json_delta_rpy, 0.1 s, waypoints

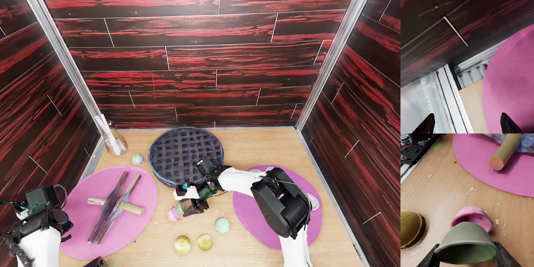R 241 63 60, -33 75 -58, 93 35 -8, 58. L 98 481 160, 0 65 -76, 87 -37 -31, 70. Camera -75 -27 796, 70 3 -71, 2 -100 -3

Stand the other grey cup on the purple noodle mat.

{"right": {"position": {"x": 10.7, "y": 6.5, "z": 28.8}, "rotation": {"roll": 4.3, "pitch": -2.5, "yaw": 0.7}, "grip": 0.60}, "left": {"position": {"x": 0.3, "y": 0.0, "z": -0.1}, "rotation": {"roll": 0.1, "pitch": -0.1, "yaw": 0.3}}}
